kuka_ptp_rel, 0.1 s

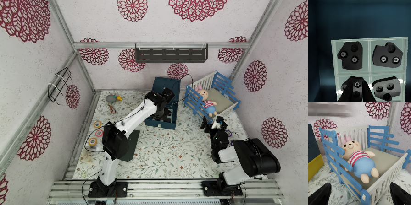R joints 6 90 9 78 15 2, 357 -311 143, 99 -15 -4, -15 -99 -1, 94. L joints -41 117 116 -73 -10 -29, 357 26 179, 31 -5 -95, -19 -98 -1, 14. Camera -116 62 882, 64 -1 -77, -1 -100 0

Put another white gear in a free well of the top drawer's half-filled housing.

L: PTP_REL {A1 0.18, A2 -2.34, A3 -0.62, A4 0.45, A5 -0.01, A6 0.10}
L: GRIP(14.7)
